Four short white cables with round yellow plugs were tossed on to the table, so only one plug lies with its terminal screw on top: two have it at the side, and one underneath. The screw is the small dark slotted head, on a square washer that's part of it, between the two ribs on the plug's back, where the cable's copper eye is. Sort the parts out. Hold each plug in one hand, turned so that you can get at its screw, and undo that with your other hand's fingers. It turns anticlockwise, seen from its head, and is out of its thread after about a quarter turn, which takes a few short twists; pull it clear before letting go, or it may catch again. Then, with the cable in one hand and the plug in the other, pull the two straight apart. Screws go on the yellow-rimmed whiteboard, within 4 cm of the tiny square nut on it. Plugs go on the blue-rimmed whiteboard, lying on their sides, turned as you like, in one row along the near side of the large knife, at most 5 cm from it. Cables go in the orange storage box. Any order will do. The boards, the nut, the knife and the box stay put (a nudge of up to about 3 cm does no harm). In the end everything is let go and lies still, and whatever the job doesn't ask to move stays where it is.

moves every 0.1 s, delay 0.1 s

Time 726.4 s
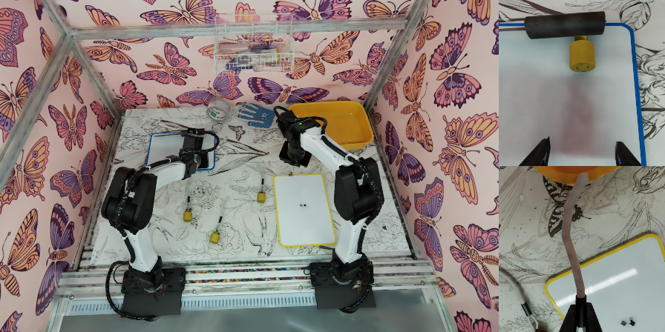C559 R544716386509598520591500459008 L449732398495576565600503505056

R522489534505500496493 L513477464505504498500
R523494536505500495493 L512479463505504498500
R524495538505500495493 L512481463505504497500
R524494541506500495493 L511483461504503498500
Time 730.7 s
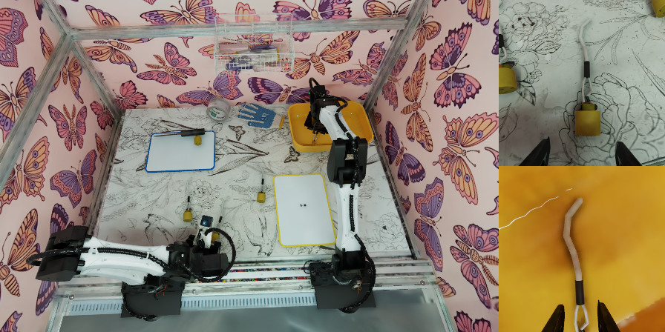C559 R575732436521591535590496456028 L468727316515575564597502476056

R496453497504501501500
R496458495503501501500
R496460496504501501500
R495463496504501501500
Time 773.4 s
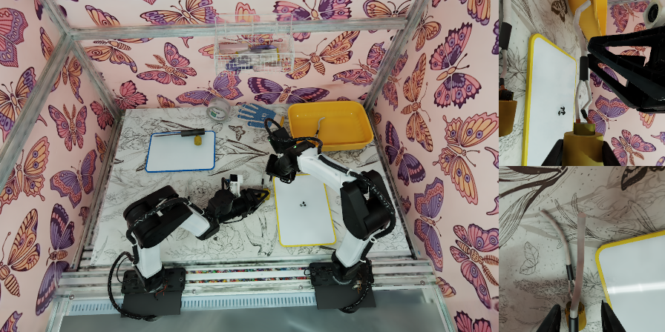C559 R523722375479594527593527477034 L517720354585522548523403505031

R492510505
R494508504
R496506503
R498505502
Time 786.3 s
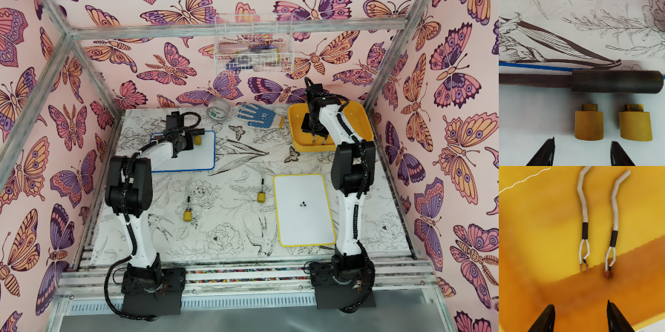C559 R564719419515594532594496466044 L432729419492577564599501512048

R467489469498498502500 L503495501
R467491467498498502500 L502499501
R468493467497498502500
R467493466497498502500
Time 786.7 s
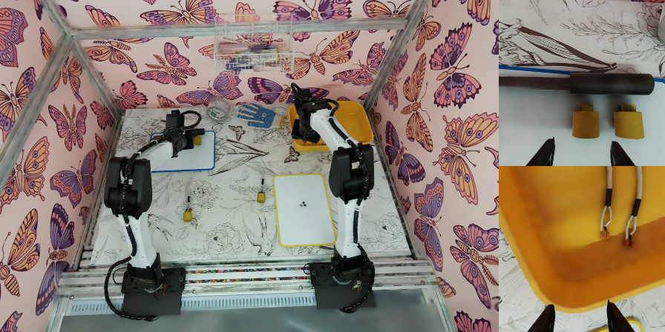C559 R553719410513595529596496471044 L433728419492576564599500512048

R467492467497498503500
R469493466496498502500
R469493465496498502500
R469494464496498502500
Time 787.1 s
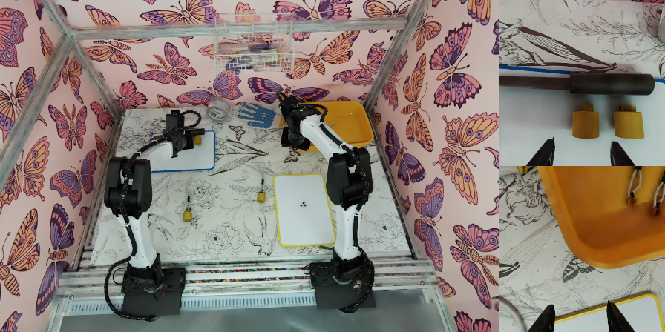C559 R542718401510596527597497477044 L433728419492576564599500512048

R470495464495498502500
R470498464495498502500
R470500464495498502500
R472502464495498501500
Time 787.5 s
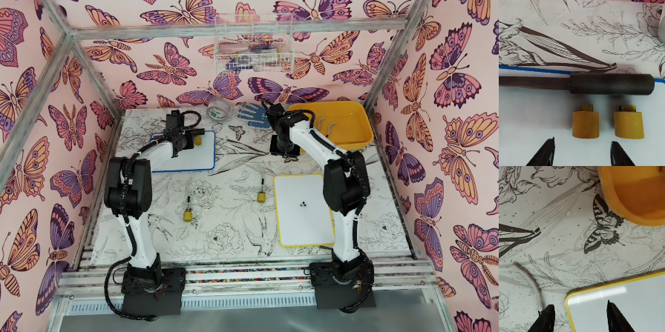C559 R532718391507597524598497483044 L433728419492576564599500512048

R472506465496498501500
R474509467496499501500
R476511470497500502500
R483506480
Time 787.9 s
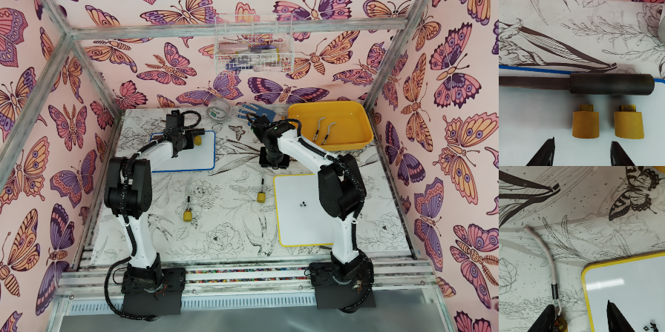C559 R522723381506598518599496488044 L433728419492576564599500512048

R486505485499501502500
R488503488
R488504488500501502500
R489506487499500501500
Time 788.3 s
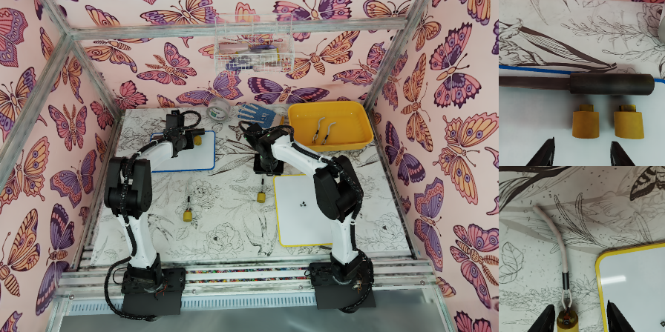C559 R518725377505598517599497489044 L433728419492576564599500512048

R491506489
R493504491
R494505491499501501500
R495506491
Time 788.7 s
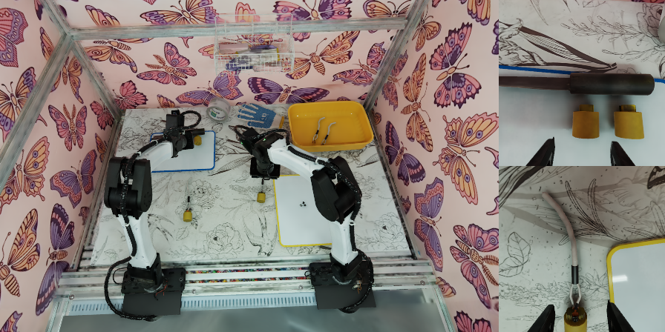C559 R515727375503598517600498490044 L433728419492576564599500512048

R495506491
R495505491
R496504492
R499503494
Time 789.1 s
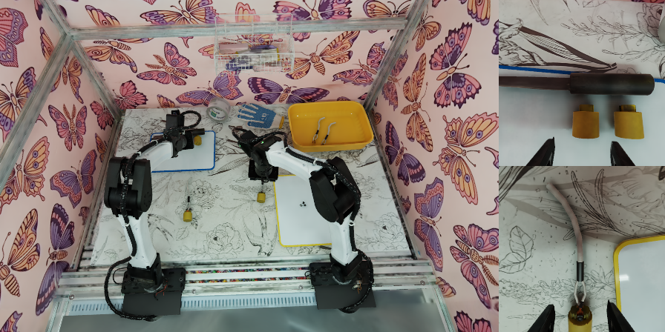C559 R514728373502599517600499491044 L433728419492576564599500512048

R500502495
R501502496
R502502496
R502502496
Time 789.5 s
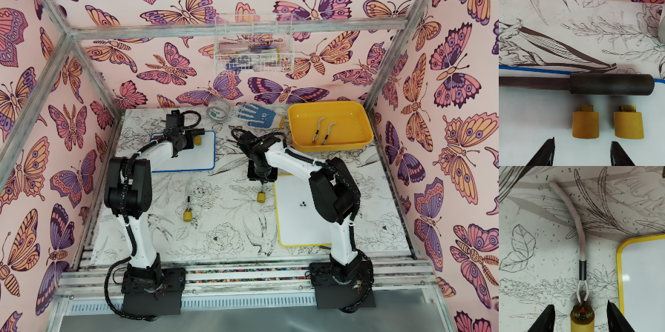C559 R513728373502599517600499490044 L433728419492576565599500512048

R501502496
R501501496
R501501497
hold
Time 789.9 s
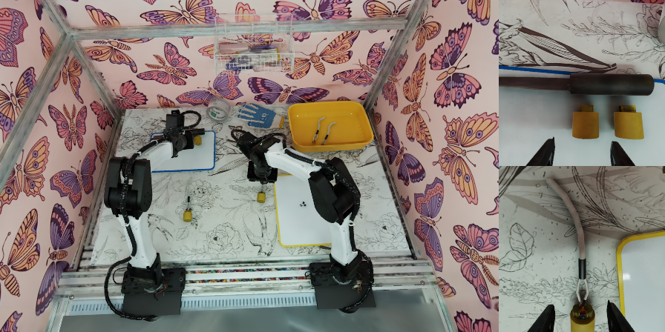C559 R513729372503599516599499489044 L433728419492576565599500512048

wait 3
R500498501
R500498501
R500498501
hold
R499498501
R500509504500499500500
R500517507
R501523508
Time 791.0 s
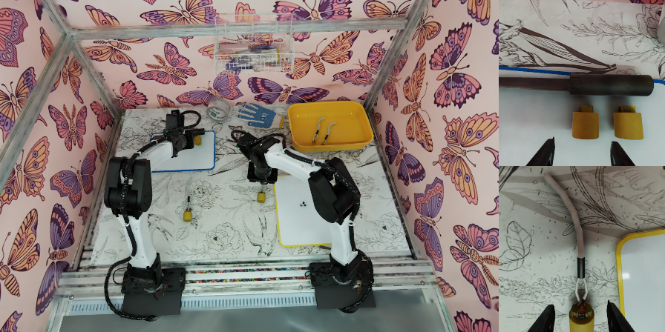C559 R513729372503599516599499489044 L433728419492576565599500512048

R502525507
R503527507
R503526507
R503523506
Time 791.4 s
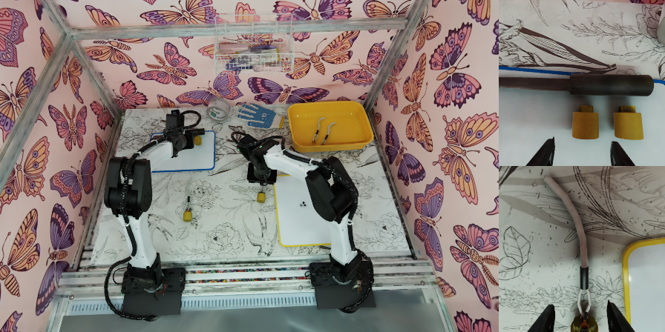C559 R513734374502598517599500489044 L433728419492576565599500512048

R503522505
R504521504
R504522505
R504522504
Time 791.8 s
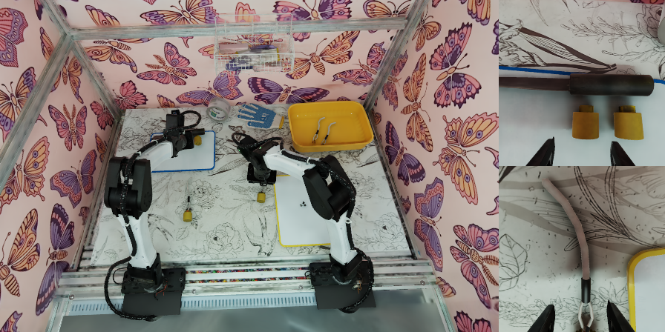C559 R513736375502598518599500490044 L433728419492576565599500512048

R504520503498499498500
R504517502498499498500
R504514501
R504513501497499498500
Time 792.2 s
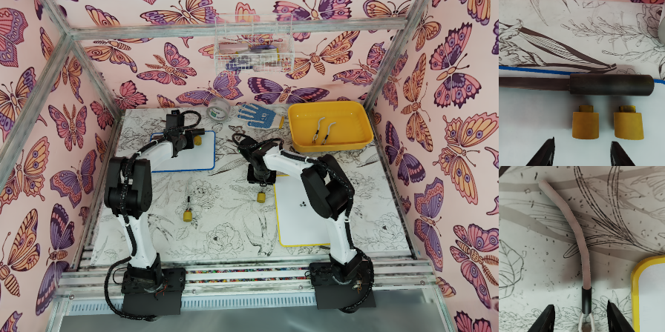C559 R513738376502598518599500490044 L433728419492576565599500512048

R505514500497499498500
R505513500497499498500
R504511500
R502506500
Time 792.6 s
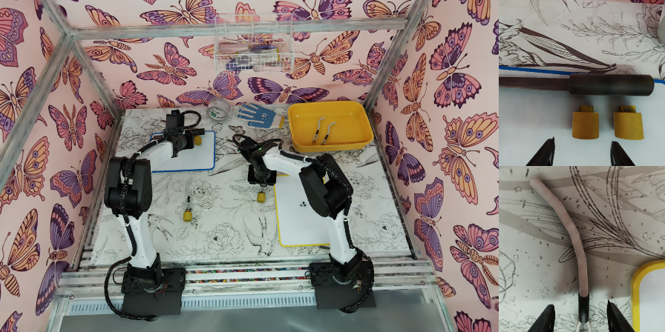C559 R514741376503599516599498490044 L433728419492576565599500512048

R500502500
R500501499500500500460
R500501499500500500460
R500501499500500500477
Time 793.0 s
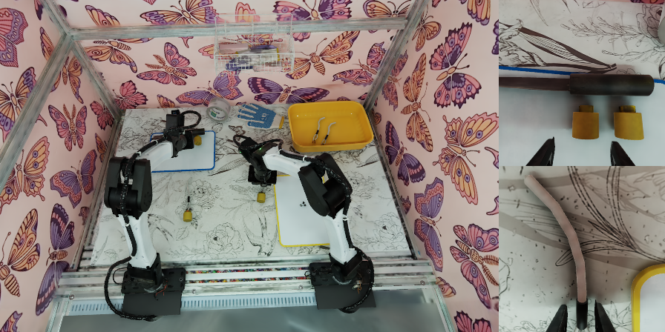C559 R514741376503599516600498491008 L433728419492576565599500512048

R500500499500500500493
R500500500500500500493
R500500500500500500493
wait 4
R500489500500501501493 L509494490500501494510
R500477500 L519488479499502488510
R500469501 L526485472498503484506
